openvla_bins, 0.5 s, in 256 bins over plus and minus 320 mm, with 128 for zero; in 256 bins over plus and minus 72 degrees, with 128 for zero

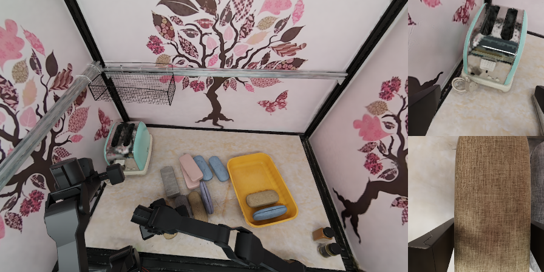R -159 360 764, -13 37 92, 91 -32 25, 56. L -373 131 634, -27 -18 95, 94 -26 22, 86. Camera 885, 0 -64 -77

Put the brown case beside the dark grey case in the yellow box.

138 115 136 127 130 129 119 128 128 128 128 128 128 255
